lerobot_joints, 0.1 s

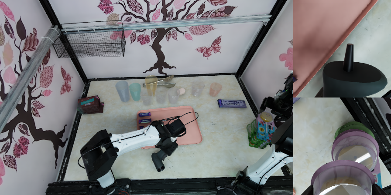R joints -31 107 101 -83 -2 3, 303 -481 169, 4 4 -100, -57 -82 -5, 68. L joints -61 95 65 -48 2 -15, 170 16 79, 9 -18 -98, -69 -72 6, 33. Camera -120 76 886, 60 5 -79, 2 -100 -5
{"right_j1.pos": -31.2, "right_j2.pos": 107.2, "right_j3.pos": 101.1, "right_j4.pos": -83.2, "right_j5.pos": -2.3, "right_j6.pos": 3.1, "right_grip.pos": 75, "left_j1.pos": -60.6, "left_j2.pos": 95.3, "left_j3.pos": 65.4, "left_j4.pos": -48.3, "left_j5.pos": 1.9, "left_j6.pos": -15.0, "left_grip.pos": 36}

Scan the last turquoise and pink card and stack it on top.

{"right_j1.pos": -32.3, "right_j2.pos": 107.5, "right_j3.pos": 100.3, "right_j4.pos": -79.8, "right_j5.pos": 0.1, "right_j6.pos": 0.9, "right_grip.pos": 62, "left_j1.pos": -64.3, "left_j2.pos": 101.4, "left_j3.pos": 72.5, "left_j4.pos": -54.5, "left_j5.pos": -1.6, "left_j6.pos": -5.1, "left_grip.pos": 0}
